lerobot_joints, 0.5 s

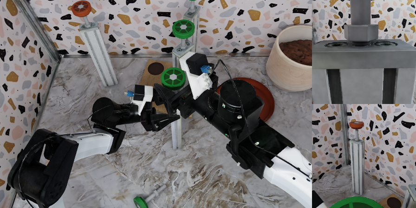R joints 39 82 69 9 -5 1, 358 6 379, 72 69 -7, 69 -72 0, 87. L joints -22 111 52 79 63 -17, 352 8 249, 8 -98 16, -100 -8 0, 61. Camera 0 -10 853, 51 10 -85, 6 -100 -8
{"right_j1.pos": 39.0, "right_j2.pos": 81.9, "right_j3.pos": 68.8, "right_j4.pos": 9.0, "right_j5.pos": -5.1, "right_j6.pos": 0.7, "right_grip.pos": 93, "left_j1.pos": -22.1, "left_j2.pos": 111.2, "left_j3.pos": 52.5, "left_j4.pos": 78.6, "left_j5.pos": 63.0, "left_j6.pos": -17.5, "left_grip.pos": 65}

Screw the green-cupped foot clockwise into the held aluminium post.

{"right_j1.pos": 22.0, "right_j2.pos": 99.3, "right_j3.pos": 87.9, "right_j4.pos": 0.3, "right_j5.pos": -76.4, "right_j6.pos": -9.7, "right_grip.pos": 95, "left_j1.pos": -22.1, "left_j2.pos": 111.2, "left_j3.pos": 52.5, "left_j4.pos": 78.6, "left_j5.pos": 63.0, "left_j6.pos": -17.5, "left_grip.pos": 22}
